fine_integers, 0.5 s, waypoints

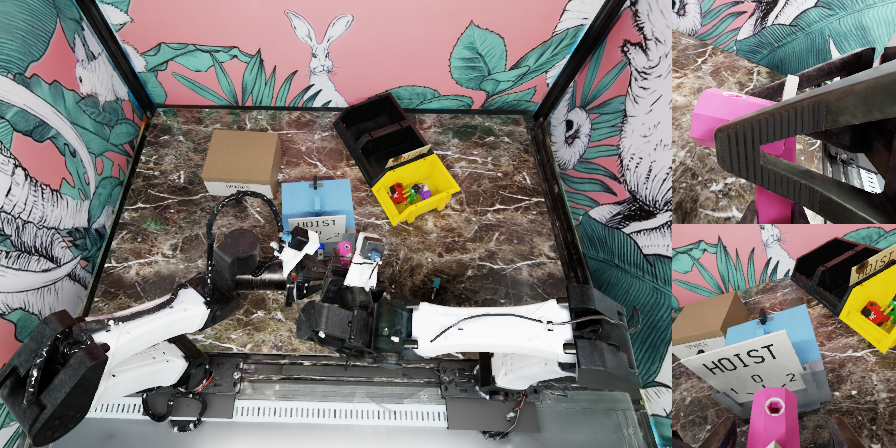R 189 -9 207, 93 12 -35, 1 -95 -31, 49. L 165 22 166, 8 -98 -21, -93 -14 33, 18. Camera -97 6 875, 47 1 -88, 2 -100 0
18869,-858,20687,-23687,2507,-16125,4919,16462,2202,16632,15762,-10192,9246,1785

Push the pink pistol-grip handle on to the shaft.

18583,-498,20495,-23530,2408,-15588,0,16452,2169,16691,15705,-10167,9277,0
